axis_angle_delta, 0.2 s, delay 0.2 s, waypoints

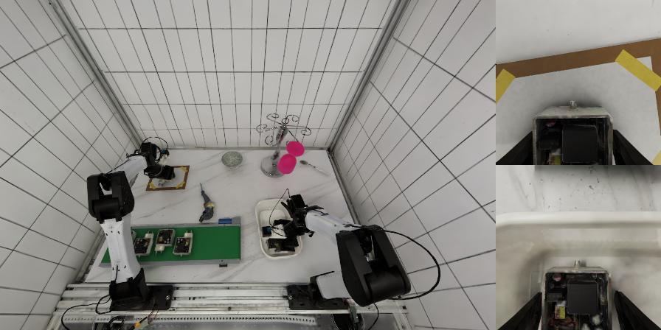R 191 -178 24, -7 50 -86, 99 11 -1, 73. L 530 370 22, 36 -5 -93, -12 -99 1, 68. Camera -54 -65 800, 65 0 -76, 0 -100 0

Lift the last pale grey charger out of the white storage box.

right rotation: -0.46 0.66 0.60 0.4; gripper: 6.7
left rotation: 0.17 0.44 0.88 0.9; gripper: 4.5
